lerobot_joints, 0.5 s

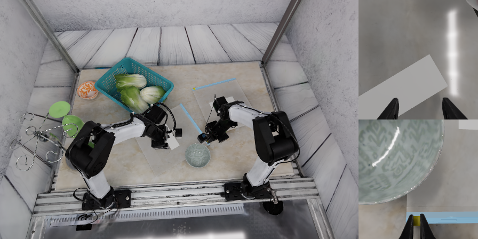R joints 16 102 56 -50 -26 -104, 238 -163 32, -19 39 -90, 88 48 2, 10. L joints -38 105 58 -28 21 52, 246 40 20, -4 -42 -91, -100 4 3, 51. Camera -96 2 912, 46 -3 -89, -6 -100 0
{"right_j1.pos": 15.9, "right_j2.pos": 101.6, "right_j3.pos": 55.7, "right_j4.pos": -50.0, "right_j5.pos": -26.1, "right_j6.pos": -104.4, "right_grip.pos": 11, "left_j1.pos": -37.5, "left_j2.pos": 105.5, "left_j3.pos": 57.6, "left_j4.pos": -28.4, "left_j5.pos": 21.4, "left_j6.pos": 51.9, "left_grip.pos": 53}

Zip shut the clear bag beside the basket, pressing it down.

{"right_j1.pos": 15.9, "right_j2.pos": 102.4, "right_j3.pos": 55.5, "right_j4.pos": -51.3, "right_j5.pos": -23.6, "right_j6.pos": -107.8, "right_grip.pos": 0, "left_j1.pos": -37.2, "left_j2.pos": 107.1, "left_j3.pos": 56.1, "left_j4.pos": -30.1, "left_j5.pos": 18.7, "left_j6.pos": 51.8, "left_grip.pos": 52}
